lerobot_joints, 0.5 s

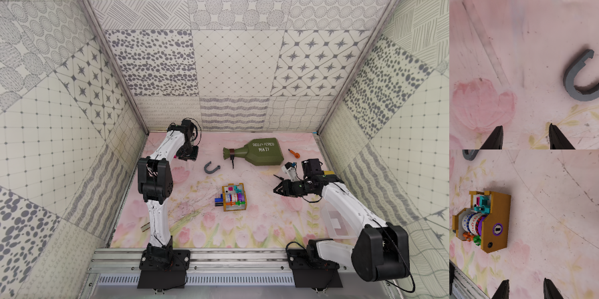R joints 5 71 47 -44 -35 6, 249 -184 126, 25 60 -76, 16 -80 -58, 31. L joints -9 121 108 -68 -1 -3, 442 240 107, 15 -2 -99, -10 -99 1, 42. Camera -128 62 882, 63 0 -77, 0 -100 0
{"right_j1.pos": 5.4, "right_j2.pos": 71.0, "right_j3.pos": 46.9, "right_j4.pos": -44.3, "right_j5.pos": -34.9, "right_j6.pos": 6.4, "right_grip.pos": 34, "left_j1.pos": -8.8, "left_j2.pos": 121.1, "left_j3.pos": 108.1, "left_j4.pos": -67.6, "left_j5.pos": -1.1, "left_j6.pos": -2.9, "left_grip.pos": 45}

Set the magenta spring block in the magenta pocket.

{"right_j1.pos": 5.4, "right_j2.pos": 71.0, "right_j3.pos": 46.9, "right_j4.pos": -44.3, "right_j5.pos": -34.9, "right_j6.pos": 6.4, "right_grip.pos": 32, "left_j1.pos": -0.2, "left_j2.pos": 130.9, "left_j3.pos": 119.7, "left_j4.pos": -67.7, "left_j5.pos": -0.1, "left_j6.pos": 8.2, "left_grip.pos": 44}
